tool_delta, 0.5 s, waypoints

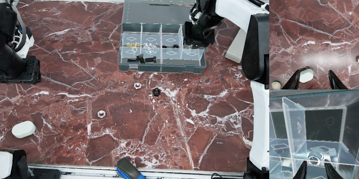R 195 666 596, -19 96 18, 98 20 -3, 29. L -291 565 386, 2 96 28, 100 0 -5, 49. Camera 708, 0 85 53, 100 0 0

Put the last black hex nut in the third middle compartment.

R490480439499502496520 L500500500500500500501
